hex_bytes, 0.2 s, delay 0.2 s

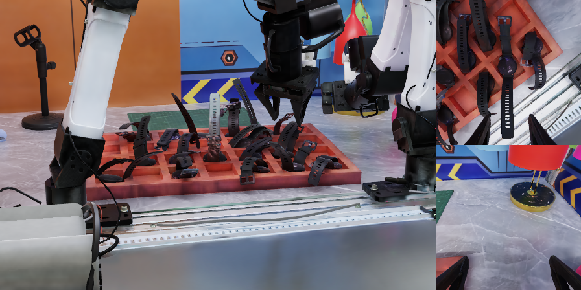R 289 389 1545, -5 40 92, 100 -4 7, 96. L 123 332 1216, 12 94 33, 88 6 -48, 46. Camera 471, 0 30 95, 100 0 0

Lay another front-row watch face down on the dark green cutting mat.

8008008008008008000007F980480F8077F87FE85D
